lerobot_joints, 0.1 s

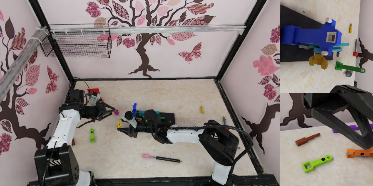R joints 53 107 58 34 -23 -7, 264 152 168, 23 95 -23, 97 -23 2, 49. L joints 7 83 65 -48 56 -19, 324 206 206, 34 -79 -52, 5 -53 85, 34. Camera -126 64 894, 64 -1 -77, -3 -100 0
{"right_j1.pos": 52.7, "right_j2.pos": 106.9, "right_j3.pos": 58.5, "right_j4.pos": 33.9, "right_j5.pos": -22.9, "right_j6.pos": -6.6, "right_grip.pos": 55, "left_j1.pos": 7.0, "left_j2.pos": 83.3, "left_j3.pos": 65.4, "left_j4.pos": -48.4, "left_j5.pos": 56.1, "left_j6.pos": -19.1, "left_grip.pos": 39}

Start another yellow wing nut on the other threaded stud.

{"right_j1.pos": 54.9, "right_j2.pos": 114.4, "right_j3.pos": 66.9, "right_j4.pos": 23.2, "right_j5.pos": -24.6, "right_j6.pos": -12.4, "right_grip.pos": 7, "left_j1.pos": 10.7, "left_j2.pos": 81.0, "left_j3.pos": 64.3, "left_j4.pos": -44.0, "left_j5.pos": 50.4, "left_j6.pos": -23.3, "left_grip.pos": 38}
